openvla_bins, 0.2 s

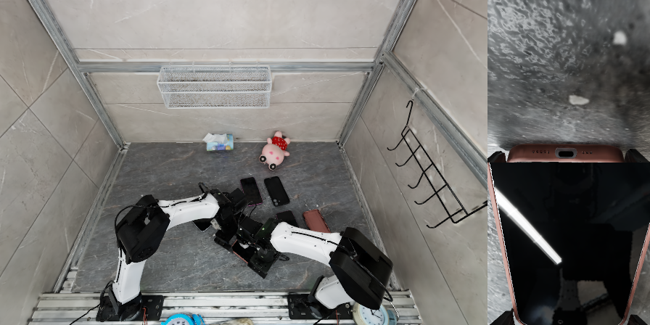R 77 356 823, 2 65 76, 61 -61 51, 72. L -25 302 880, 29 78 56, 60 -60 52, 82. Camera 888, 0 -64 -77

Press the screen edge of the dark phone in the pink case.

129 130 130 129 127 128 200 128 128 128 128 128 128 226
